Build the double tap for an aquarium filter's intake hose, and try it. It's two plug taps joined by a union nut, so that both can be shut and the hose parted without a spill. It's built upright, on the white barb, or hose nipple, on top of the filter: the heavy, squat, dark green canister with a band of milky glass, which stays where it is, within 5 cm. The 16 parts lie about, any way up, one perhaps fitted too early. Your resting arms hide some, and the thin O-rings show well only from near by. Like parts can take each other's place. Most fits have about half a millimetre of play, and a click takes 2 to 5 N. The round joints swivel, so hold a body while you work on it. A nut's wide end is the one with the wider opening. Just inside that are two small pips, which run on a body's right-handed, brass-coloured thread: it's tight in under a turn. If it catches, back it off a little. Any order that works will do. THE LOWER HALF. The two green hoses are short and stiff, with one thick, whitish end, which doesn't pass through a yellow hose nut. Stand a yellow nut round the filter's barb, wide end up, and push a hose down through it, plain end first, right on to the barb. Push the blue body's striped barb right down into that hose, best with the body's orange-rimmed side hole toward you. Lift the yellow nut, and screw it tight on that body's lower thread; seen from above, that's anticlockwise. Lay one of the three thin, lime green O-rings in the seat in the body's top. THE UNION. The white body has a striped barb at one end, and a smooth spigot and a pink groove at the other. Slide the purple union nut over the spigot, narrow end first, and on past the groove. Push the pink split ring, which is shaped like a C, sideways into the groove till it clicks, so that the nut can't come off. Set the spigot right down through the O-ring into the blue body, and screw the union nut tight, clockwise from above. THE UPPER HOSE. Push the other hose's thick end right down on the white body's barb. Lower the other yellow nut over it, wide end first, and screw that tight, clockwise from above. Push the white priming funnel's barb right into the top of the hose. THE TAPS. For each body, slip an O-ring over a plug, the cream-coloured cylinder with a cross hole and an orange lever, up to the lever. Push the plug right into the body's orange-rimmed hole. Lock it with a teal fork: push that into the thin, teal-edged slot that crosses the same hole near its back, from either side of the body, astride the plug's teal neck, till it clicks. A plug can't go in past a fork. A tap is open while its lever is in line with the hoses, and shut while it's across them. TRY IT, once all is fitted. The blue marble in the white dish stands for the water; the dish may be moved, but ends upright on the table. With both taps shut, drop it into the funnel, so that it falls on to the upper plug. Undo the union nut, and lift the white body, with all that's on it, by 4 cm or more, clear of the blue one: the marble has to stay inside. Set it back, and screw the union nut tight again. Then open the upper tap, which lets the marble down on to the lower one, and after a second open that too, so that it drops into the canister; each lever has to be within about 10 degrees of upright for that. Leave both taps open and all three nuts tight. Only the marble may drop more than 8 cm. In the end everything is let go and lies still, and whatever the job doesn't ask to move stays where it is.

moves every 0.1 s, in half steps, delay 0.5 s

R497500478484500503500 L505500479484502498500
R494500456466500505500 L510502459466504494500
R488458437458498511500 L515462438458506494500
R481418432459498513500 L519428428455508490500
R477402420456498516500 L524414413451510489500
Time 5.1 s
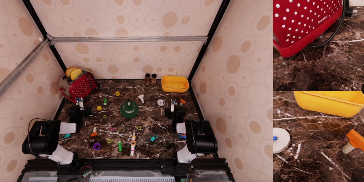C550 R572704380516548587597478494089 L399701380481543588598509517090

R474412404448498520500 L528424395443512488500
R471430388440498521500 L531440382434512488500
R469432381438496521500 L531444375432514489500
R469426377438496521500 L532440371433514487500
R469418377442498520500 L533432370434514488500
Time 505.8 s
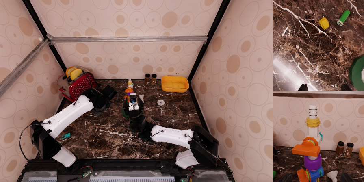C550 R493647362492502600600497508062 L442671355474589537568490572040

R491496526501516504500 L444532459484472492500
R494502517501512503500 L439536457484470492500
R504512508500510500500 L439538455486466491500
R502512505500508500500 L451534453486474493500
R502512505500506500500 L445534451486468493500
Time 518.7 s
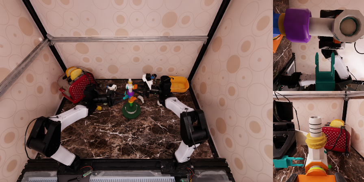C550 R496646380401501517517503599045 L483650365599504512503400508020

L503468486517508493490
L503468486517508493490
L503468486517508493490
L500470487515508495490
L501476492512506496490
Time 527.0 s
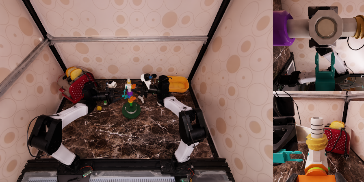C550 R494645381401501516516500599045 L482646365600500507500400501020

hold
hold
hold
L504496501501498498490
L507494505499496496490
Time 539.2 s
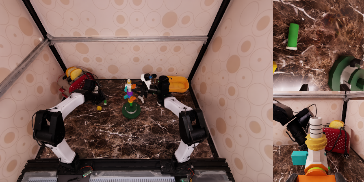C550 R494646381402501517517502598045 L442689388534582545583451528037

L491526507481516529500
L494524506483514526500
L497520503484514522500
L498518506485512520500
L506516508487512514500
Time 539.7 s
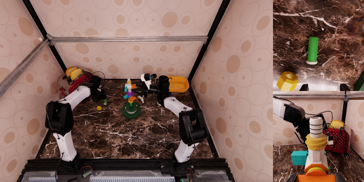C550 R494646381402501517517502598045 L437696395512593535594478525037

L510516508490510509500
L511514504492508504500
L513510500495506502500
L515510501496504499500
L517512500
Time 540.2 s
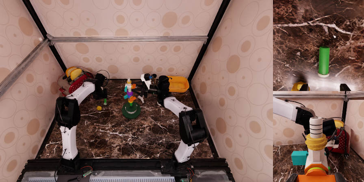C550 R494646381402501517517502598045 L434700399498596527598496520037

L517516500495504496500
L516516502495502496500
L516512502
L518506498
L516502497
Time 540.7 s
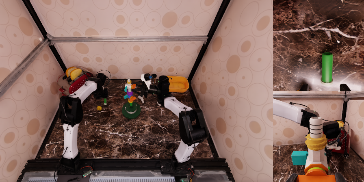C550 R494646381402501517517502598045 L433702401494597525599501517037

L516500497
L516500497
L516500497
L517502495
L515504495
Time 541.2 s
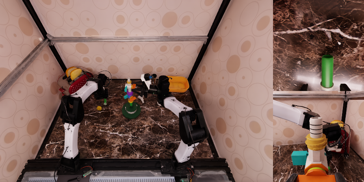C550 R494646381402501517517502598045 L433705402494597524599502517037

L510504495
L505502498
hold
hold
hold
hold
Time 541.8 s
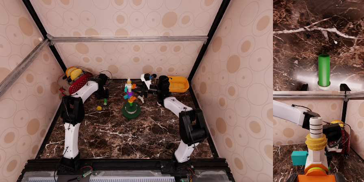C550 R494646381402501517517502598045 L434705402495597523599501516037

hold
L499516510501500492500
L500530519501500485500
L502530518503502486500
L494534517501500492500
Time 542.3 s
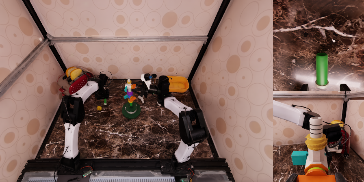C550 R494646381402501517517502598045 L435705401496597523599500516037

L492532512
L491534507
L490534505
L489532502
L489532500499500502500
L491530501
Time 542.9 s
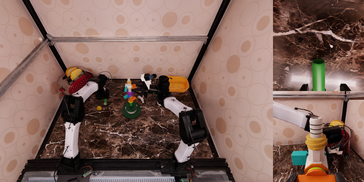C550 R494646381402501517517502598045 L436709403501597522598495517037

L492532499497500503500
L492528497
L492522497
L494514498
L494510500
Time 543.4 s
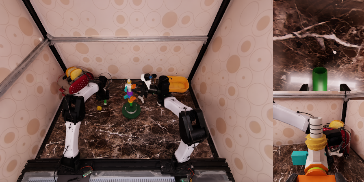C550 R494646381402501517517502598046 L435713404502597522598494517037

L494510500
L494510498
L492510497
L492508497
L494502500
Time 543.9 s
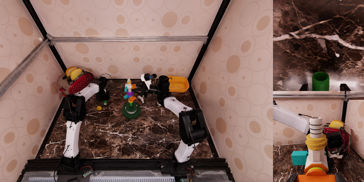C550 R494646381402501517517502598046 L435715404502598521598495517037

L496500501
hold
hold
hold
hold
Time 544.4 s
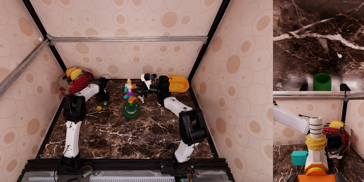C550 R494646381402501517517502598046 L435717404501598521598495517037

L500498500500500500473
L500498500500500500473
L500498500500500500485
L500498500500500500492
L500498500500500500492
L500498500500500500492
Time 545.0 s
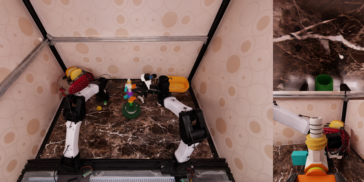C550 R494646381402501517517502598046 L435717404501598521598495517032

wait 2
L498484493497500501490
L498472489496500501490
L499450496500504500490
L500428506507506498490
L502406520519510494490
L504388525529512491490
L508370526537514490490
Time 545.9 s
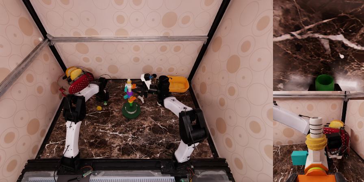C550 R494646381402501517517502598046 L435717404501598520598495517019

L514362526543516487490
L521362524545518486490
L527368524545520486490
L533364522548522485490
L540356520552524484490
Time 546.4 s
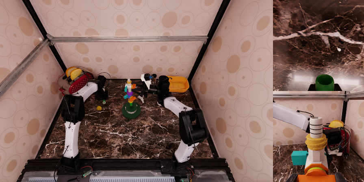C550 R494646381402501517517502598046 L433709404502597523599495513019

L547346518557526484490
L554338517559526483490
L559334514561526483490
L567336509561526483490
L571338502562526481490
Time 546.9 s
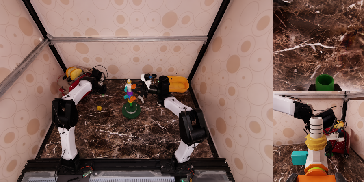C550 R494646381402501517517502598046 L436689407510589543599488501019

L573338498562526481490
L575338492562526481490
L576334488564526480490
L579338481566524481490
L576338476567522479490
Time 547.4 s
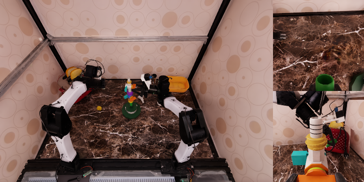C550 R494646381402501517517502598046 L442666408523572565597483485019

L557368482553516482490
L557366477555516481490
L559364470558516480490
L571360455562518479490
L574348445567518477490
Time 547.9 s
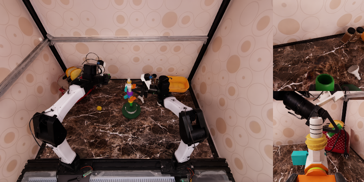C550 R494646381402501517517502598046 L454646406537549579593483468019

L549366458555512481490
L540372457554510479490
L542378453554510479490
L547388444554512479490
L554388436555514477490
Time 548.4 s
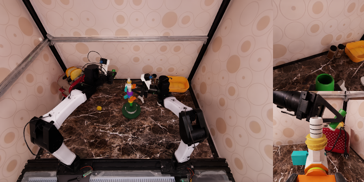C550 R494646381402501517518502598046 L468632401549524584587485453019

L546390436553512476490
L537392437551508475490
L532400439548508477490
L529406440547506476490
L522430450539506480490
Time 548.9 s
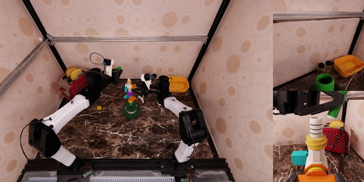C550 R494646381402501517518502598046 L477623396556504583583490445019

L516450459529506483490
L511466468524506485490
L509470474519504488490
L508476477514504490490
L508480484512504491490
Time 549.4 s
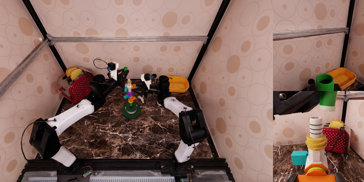C550 R494646381402501517518502598046 L487617389560484578579495438019

L507488487508504494490
L507494487508504494490
L508498488508504496490
L508496488506504496490
L508488488508504496490
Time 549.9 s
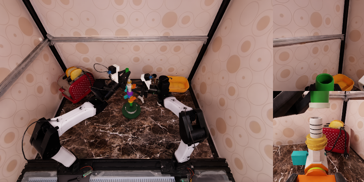C550 R494646381402501518518502598046 L488616386561476576577496437019

L507484487508504494490
L507484487508504494490
L507484487508504494490
L507482487508504496490
L508484488506504496490
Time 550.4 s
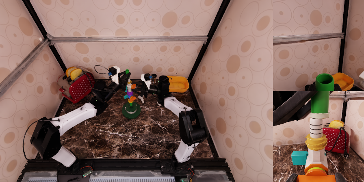C550 R494646381402501518518502598046 L488619386561477576577496437019

L506484489506502496490
L505488491506502496490
L502492494
hold
hold
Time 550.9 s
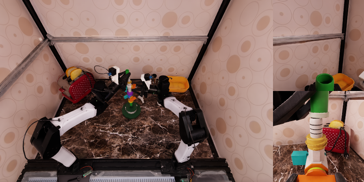C550 R494646381402501518518502598046 L488619386561476576577496437019

hold
hold
hold
L501508503497500503490
L503514503494500504490
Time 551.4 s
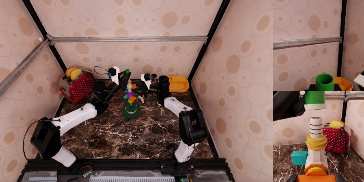C550 R494646381402501518518502598046 L489616384561472574577497436019

L503514503494500504490
L504514501494500506490
L504514501494500504490
L502514501
L501516503
L501520503496500505490
L501516503
L501512503497500503490
L501508503
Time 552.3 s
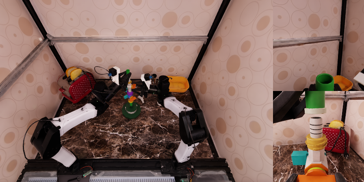C550 R494646381402501518518502598046 L490618384561474574576497436019

L501508503
L501508503
L499506502
L499506502
L499506502
